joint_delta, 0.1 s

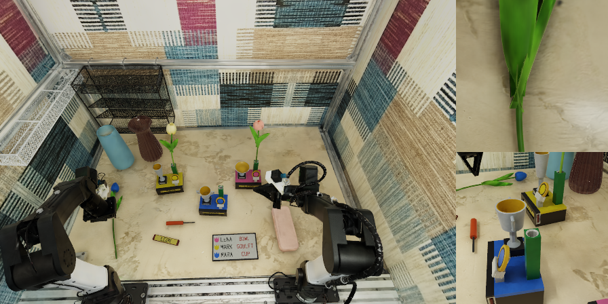R joints -4 85 34 7 -76 -44, 295 -167 154, 25 95 -18, 97 -26 -1, 0. L joints 17 85 52 -51 1 3, 249 379 64, 7 2 -100, 25 -97 0, 28. Camera -116 -60 887, 62 -1 -78, -3 -100 -1

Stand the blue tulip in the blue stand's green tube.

R500500498503503501500 L504508509478498498501
